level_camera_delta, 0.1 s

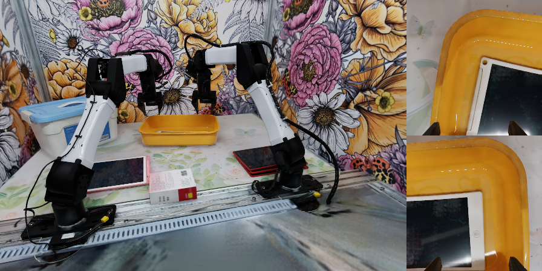R 5 283 965, 1 96 27, 100 1 -8, 61. L -234 286 960, -5 93 35, 99 -1 17, 60. Camera 411, 0 39 92, 100 0 0

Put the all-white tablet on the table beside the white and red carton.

R498549482499496504499 L510549494500502497501
